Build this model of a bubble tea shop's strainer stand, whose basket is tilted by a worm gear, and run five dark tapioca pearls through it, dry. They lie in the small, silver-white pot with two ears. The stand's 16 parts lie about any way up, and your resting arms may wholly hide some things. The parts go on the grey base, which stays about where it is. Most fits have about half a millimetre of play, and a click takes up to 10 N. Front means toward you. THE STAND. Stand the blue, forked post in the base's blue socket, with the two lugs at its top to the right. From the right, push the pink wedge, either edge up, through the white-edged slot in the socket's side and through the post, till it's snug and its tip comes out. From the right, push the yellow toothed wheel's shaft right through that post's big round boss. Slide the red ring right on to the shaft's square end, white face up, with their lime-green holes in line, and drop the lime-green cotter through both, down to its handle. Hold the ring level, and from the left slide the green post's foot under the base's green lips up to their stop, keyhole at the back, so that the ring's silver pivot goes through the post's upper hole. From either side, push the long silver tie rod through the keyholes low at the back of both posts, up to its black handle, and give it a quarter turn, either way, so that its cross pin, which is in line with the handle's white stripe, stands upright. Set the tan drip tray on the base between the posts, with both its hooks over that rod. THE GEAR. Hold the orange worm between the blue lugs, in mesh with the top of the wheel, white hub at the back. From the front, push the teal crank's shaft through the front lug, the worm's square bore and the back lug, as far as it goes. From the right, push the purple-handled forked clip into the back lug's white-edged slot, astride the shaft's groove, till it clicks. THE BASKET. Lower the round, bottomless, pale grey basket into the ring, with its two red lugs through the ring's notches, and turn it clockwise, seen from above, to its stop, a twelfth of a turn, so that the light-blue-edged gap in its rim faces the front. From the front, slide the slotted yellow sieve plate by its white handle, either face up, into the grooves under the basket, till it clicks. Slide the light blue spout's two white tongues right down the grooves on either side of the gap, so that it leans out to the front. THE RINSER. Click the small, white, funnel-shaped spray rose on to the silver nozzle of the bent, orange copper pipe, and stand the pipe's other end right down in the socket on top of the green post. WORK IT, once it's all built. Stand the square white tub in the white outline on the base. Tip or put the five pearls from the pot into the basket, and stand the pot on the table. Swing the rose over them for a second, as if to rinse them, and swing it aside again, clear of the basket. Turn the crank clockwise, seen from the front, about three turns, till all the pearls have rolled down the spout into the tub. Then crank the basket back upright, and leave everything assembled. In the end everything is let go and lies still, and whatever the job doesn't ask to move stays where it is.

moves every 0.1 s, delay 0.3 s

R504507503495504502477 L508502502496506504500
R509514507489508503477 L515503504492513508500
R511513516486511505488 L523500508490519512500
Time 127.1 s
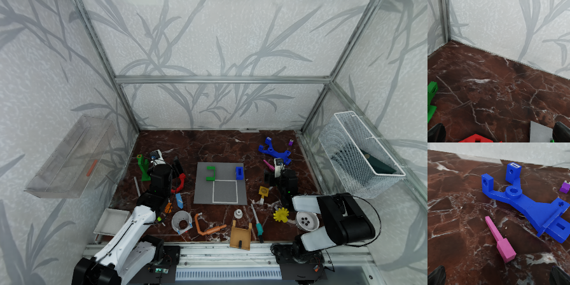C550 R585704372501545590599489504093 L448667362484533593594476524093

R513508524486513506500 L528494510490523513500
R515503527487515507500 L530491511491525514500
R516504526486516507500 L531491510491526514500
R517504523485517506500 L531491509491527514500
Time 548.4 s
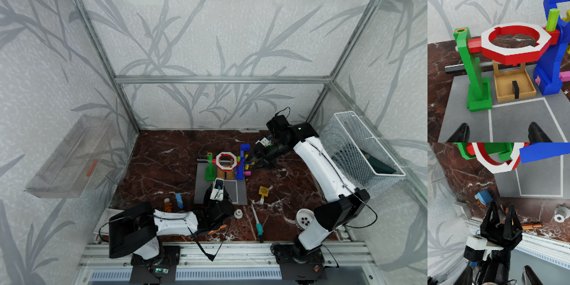C550 R539651345435576494574561472045 L507688341511531594599508486052

R488494506511492497500 L475516515481499514500
R487494507512491498500 L474516514480499514500
R487494507512491498500 L472518512479499513500
R487495505511492498500 L471520511478499513500
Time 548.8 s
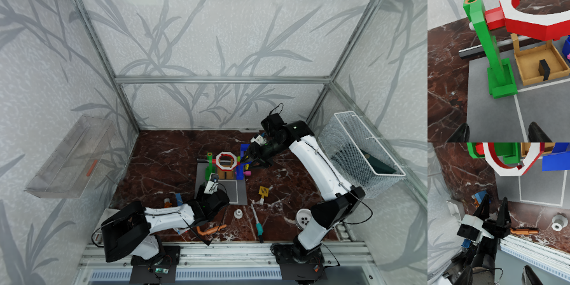C550 R535651346438579496578561485045 L496694346501551586596523485052

R486494506511492498500 L470523508476499512500
R486494506512492498500 L469523506475498510500
R486493506512492498500 L469522504475498508500
R486493506512492498500 L470521503475497506500
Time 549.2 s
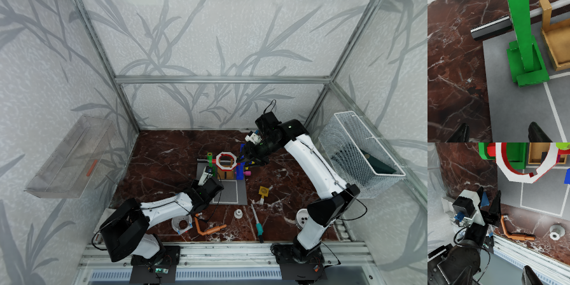C550 R531651347441580498580559498045 L486699351490568573594531484052

R485493506512492498500 L470519500475497504500
R485494505512492498500 L470518498474497502500
R485494505511491498500 L471515495474496500500
R485493505512491498500 L472514493474496499500
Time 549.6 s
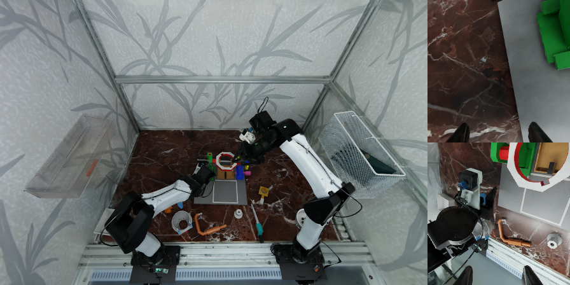C550 R527650348443582500582557510045 L475704353481583552593533482052

R485493505512492498500 L473513490475495497500
R485494503511492498500 L473511488475495495500
R484493504511492499500 L475509486475494493500
R483492505512492499500 L477507486476494492500
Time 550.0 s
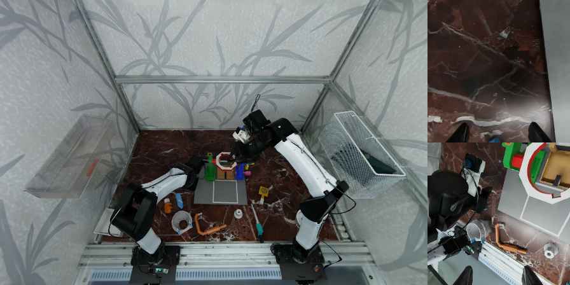C550 R522649348445583503581554522045 L464708352479594528595527482052

R484493504512492499500 L480504485477493490500
R483492503512492499500 L481502483477493489500
R483492503512492499500 L482500482478492488500
R482492504512492499500 L484498482478491487500
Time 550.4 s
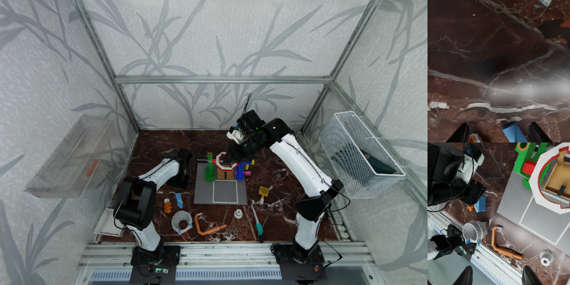C550 R518649348446584505580549533045 L455710350485599503598516488052

R482493503512492499500 L486496482479490485500
R482493503512492499500 L488494482480490484500
R482492502512493500500 L489492483481489483500
R482491503512493500500 L491490483482489482500
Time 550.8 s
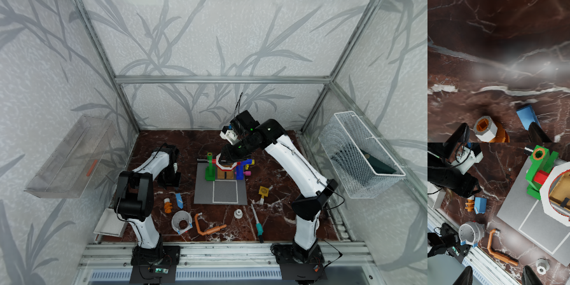C550 R513648348447585508578544545045 L448709346497598483600502499052

R481491502513493500500 L492489485483488481500
R480490503513492500500 L493488486484488481500
R481491501512492500500 L494492488486487482500
R481491500511493500500 L494496490488487483500
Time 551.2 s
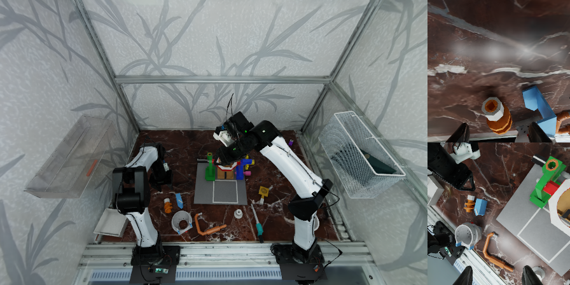C550 R508648347448585511574538555045 L442706343516594469598488514052

R483493499510494500500 L498506494493490488500
R484492499510494501500 L501512498497494493500
R488493501508496501500 L505512500499497496500
R490492503506497502500 L506514497499499497500
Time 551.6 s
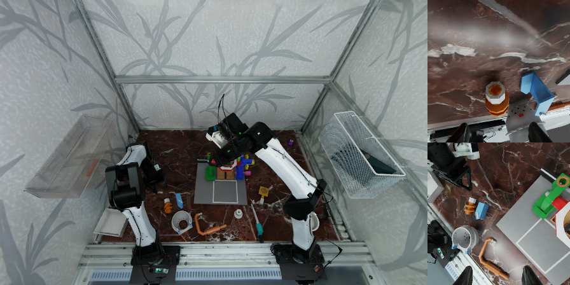C550 R503646346448584515570532564045 L438703341536586464592475532052

R491492503505498502500 L506513495498500498500
R492493501504499502500 L505513493497501498500
R492494499503499502500 L505512494
R492494498503498502500 L504512493
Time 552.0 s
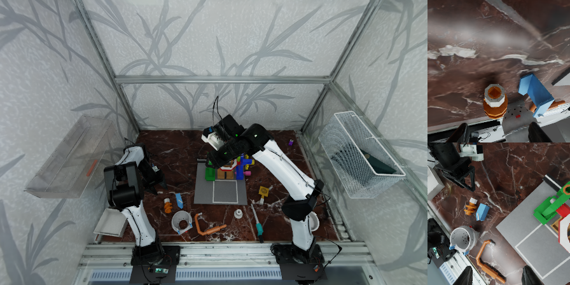C550 R500646345448584516567528569045 L438705341540585465589472535052

R492494499503498502500 L505512493498501499500
R493494500503499502500 L504510494
R494494500503499502500 L503507497
R495495501502500502500 L503505498
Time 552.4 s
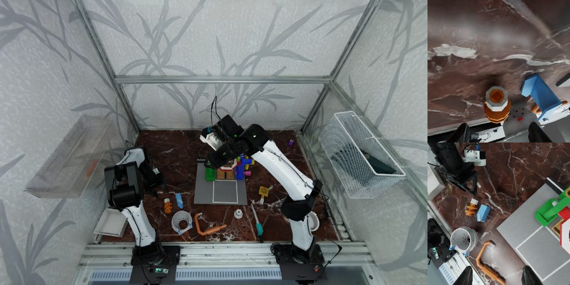C550 R499646345447583517566527570045 L439708338541584463589472536052

R495494501502500502500 L503504499
R495494501502500502500 L503504498
R495494501502500502500 L502503498
R497496501 L501502499
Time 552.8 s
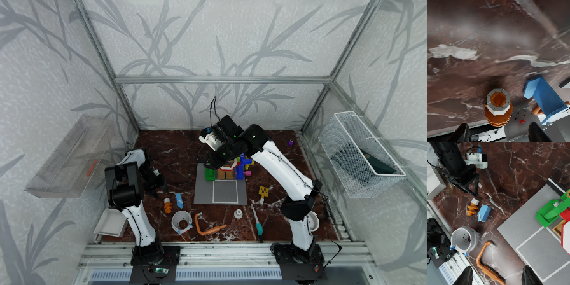C550 R498646345447583517565527571045 L439709338541583463589472536052

R498498501
R499499501
R499499501
hold
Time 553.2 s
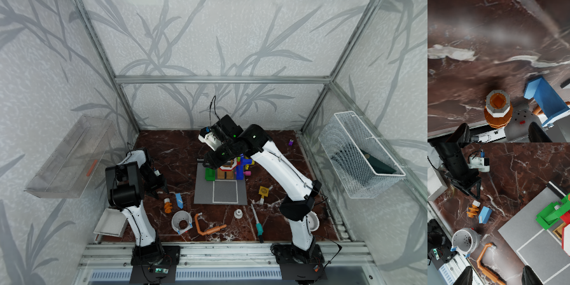C550 R497645345446583517565527571045 L440709337541583462589472535052

hold
hold
L502508500
L505515501
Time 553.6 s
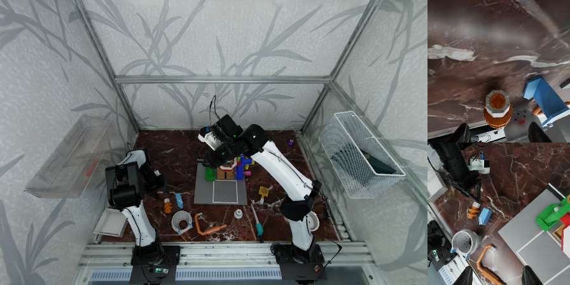C550 R497644345446582518565527572045 L440709337541583462589472535052

L507518498
L508518496
L506515496
L505513497
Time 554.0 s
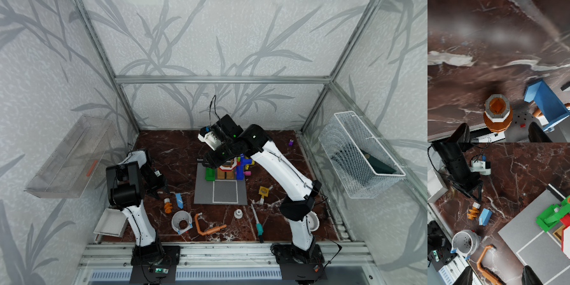C550 R497644345446582518564527572045 L441711337541583462589472535052

L504511498
L504509497
L503507495
L503506494499500500500
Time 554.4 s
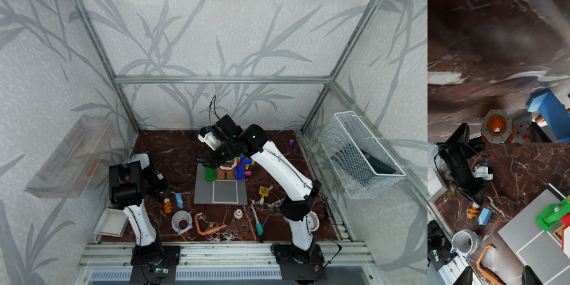C550 R497644345446582518565527572045 L443716335541583461590472534052

L503504494
L502502498
L501501498
hold
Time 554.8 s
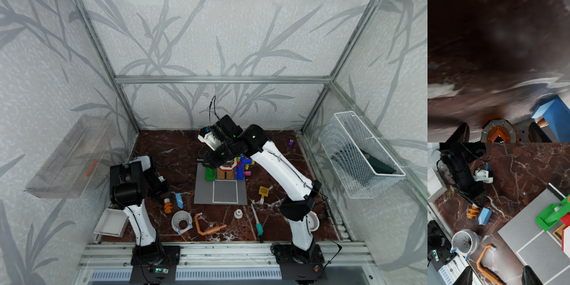C550 R497645345446582518565527572045 L444718334541582461589472535052

L501501498
L501501498
L501501498
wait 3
L500501501500500501460
L499501501500500501460
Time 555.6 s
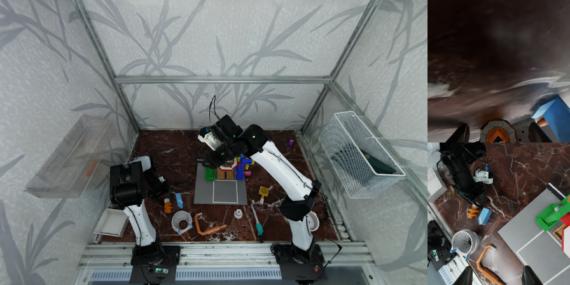C550 R497645345446582518565527572045 L444718333542582460589471535052

L499500501500500501466
L498500501500500501475
L498500502500500501475
L498500501500500501475
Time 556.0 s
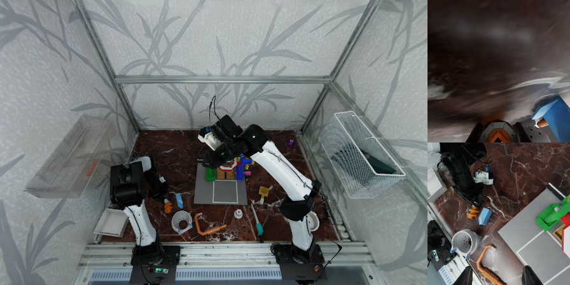C550 R497645345446582518565527571045 L445719333542582460589472535026

L498500501
L498500501
L498500501
L499500501
L499500501
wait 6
R497500502501500501533 L502485496497499499490
R494500504502500502533 L505471492495498498490
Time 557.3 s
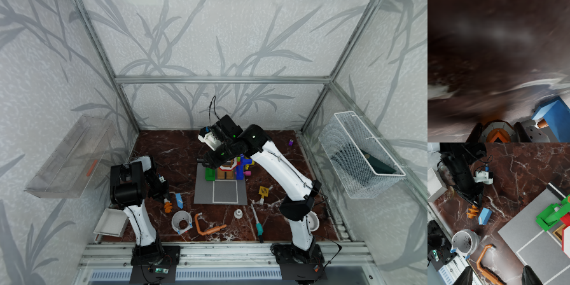C550 R497645345446582518565527571045 L444719333541582461589472535026

R494500504502500502517 L506470491494498497490
R494500504502500502500 L509460492497497497490
R495500503 L512453496501495497490
R496499502 L512457497502495497490
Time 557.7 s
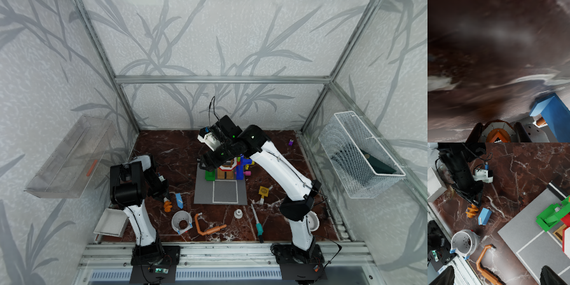C550 R497645345446582518565527571077 L444717334541582460590473535026

R496499502 L516455502507494496490
R496499503 L519456505510493495490
R496500503 L521457507512493495490
R495501503 L523455513516492494490
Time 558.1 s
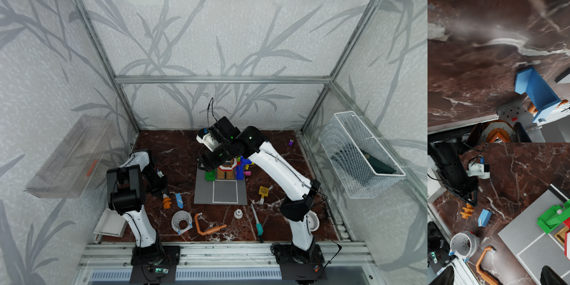C550 R495647346446582518564527572078 L445706335541584464589472536026

R495500504 L525457518518492493490
R495501504 L522466515515493493490
R494504504 L524468519516493491490
R492508505 L526467523518493489490
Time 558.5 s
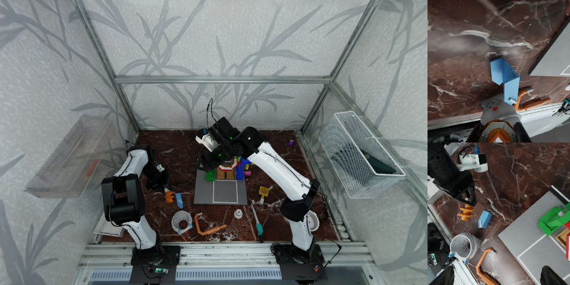C550 R494647346445582518564527572078 L449695338543588478587466535026

R492510505 L526468524518494489490
R493508504 L529463527520494488490
R494506504 L531461528520495486490
R495504504 L531461527520496486490
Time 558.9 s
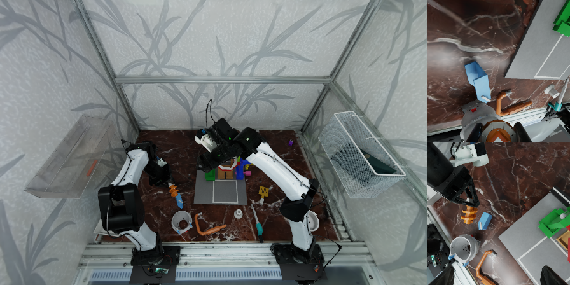C550 R493648346445581518564527572078 L454689342546588490585459535026

R495503504 L532459526520497484490
R496502503 L534456524520498483490
R496502503 L532456521519499484490
R496500502 L531456518518501484490
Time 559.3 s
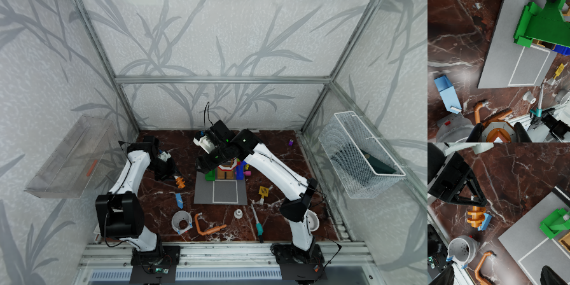C550 R492651347445582518564527572078 L461681349553585506580448531026

R497498503 L527458515516501485490
R497498502 L524461512515502486490
R498498502 L521464510513502488490
R498498502 L518466508513502489490
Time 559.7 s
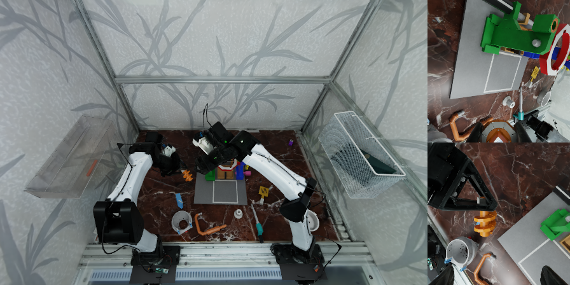C550 R491654347446582518564527572078 L470672354562576518572435524026

R499497502 L516468507512502490490
R499496502 L512472505511502491490
R499497501 L511474504510503492490
R500499501501500500500 L511475503510503493490
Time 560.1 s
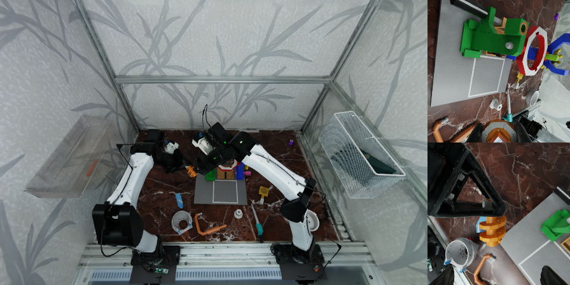C550 R490654347446582518564527572078 L475667356567571522568429520026

R500500500 L512474501510503493490
R500502500500500499500 L513473501511504493490
R500502499 L512474501510504494490
L509476502510503494490
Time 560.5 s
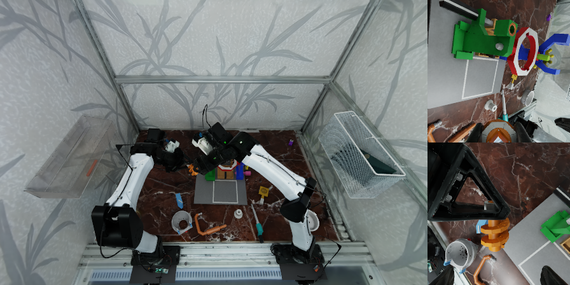C550 R490654347445582519564527572078 L477665356569568524566427518026

L507478502509502494490
L506480502508502495490
L506481501508502495490
L506481501508502495490
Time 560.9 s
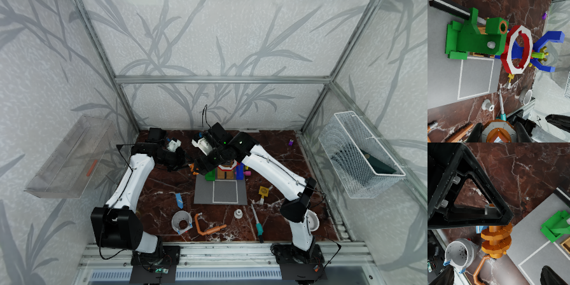C550 R490654347446582519564526572078 L478663356570567524565426516026

L505483501507502495490
L504489501505502497490
L502495502502501498490
L501499502
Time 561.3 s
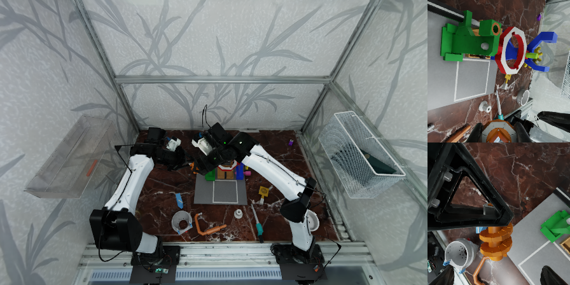C550 R490654347446582519564526572078 L479660356572564527563424513026

hold
L500502501
L499502501
L499502501
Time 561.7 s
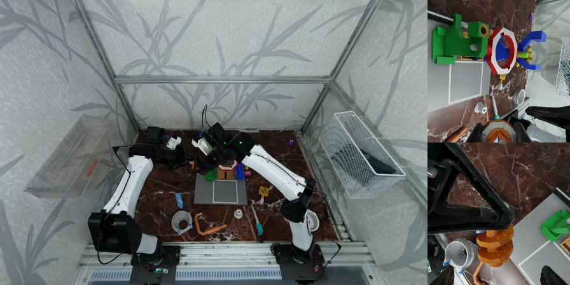C550 R490654347446582519564526572078 L480657356574561528561422509026

L499502500
L499502500
L499503500
L499502500
L499502500
L500503500
L500502500
L500502500
L499502500
L500502500
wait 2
R494499503500500501500
R487498505501500502500
R484502507502500502500
R482510509
R484519509
R484521510
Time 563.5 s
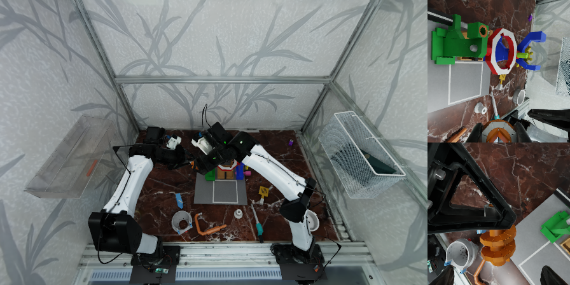C550 R490653347445582519564526572078 L480658357574561528561422509026

R487518509
R487517508
R487517509
R486519509
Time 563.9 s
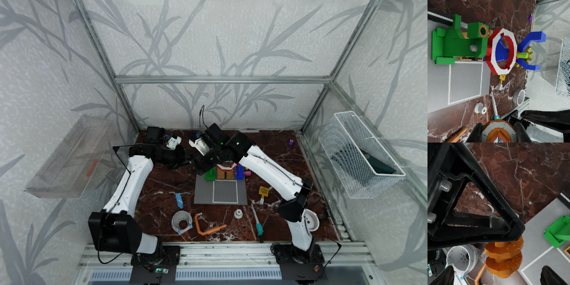C550 R487654347444581519563526573078 L480658357574561528561422509026

R488518508
R489519507
R490519506499500499500
R490520505498500499500
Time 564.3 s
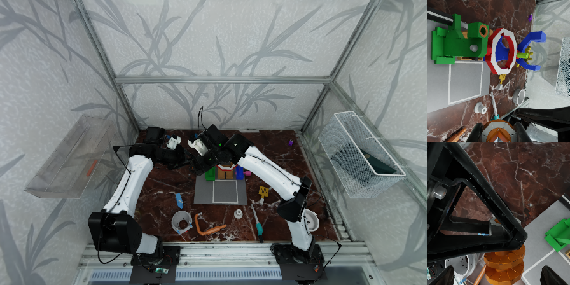C550 R485656348444580520563526573078 L480658357574561528561422509026

R491516505
R491515506
R492514506
R492513505
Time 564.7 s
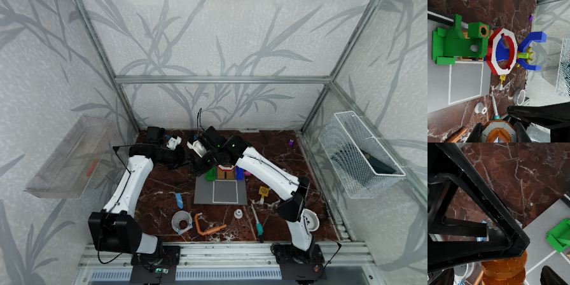C550 R485659348444581519564526573078 L480658357574561528562422509026

R492512505
R492512505
R494511505
R496505503
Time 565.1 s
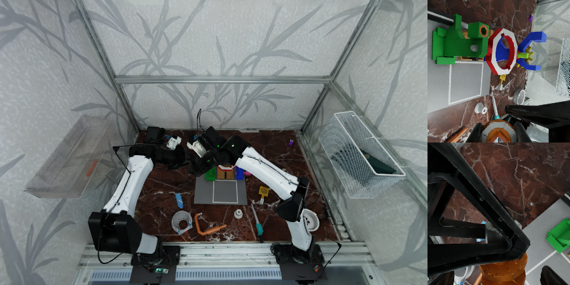C550 R484659348445581519564526572078 L480658357574561528562422509026

R498499501
R499497500
R500497500
R500498500
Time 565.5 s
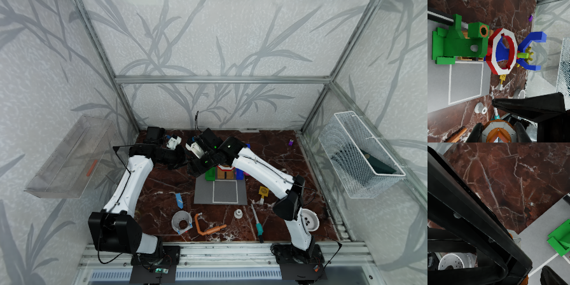C550 R483663350446582518564526572078 L480658357574561528562422509026

R500498499
R500498499
R501498500
hold
R500498499
hold
R500498499
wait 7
R501500500500500499460
R501500500500500499460
R501500500500500500460
